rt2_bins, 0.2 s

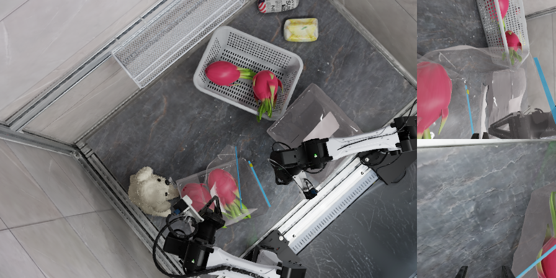R 164 88 103, -17 43 -89, 16 90 40, 28. L 266 310 235, 44 -74 -51, -3 -58 81, 2. Camera 305 304 1351, 11 -9 -99, -65 -76 0

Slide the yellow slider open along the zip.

0 128 128 130 128 128 128 179 128 128 128 128 128 128 255
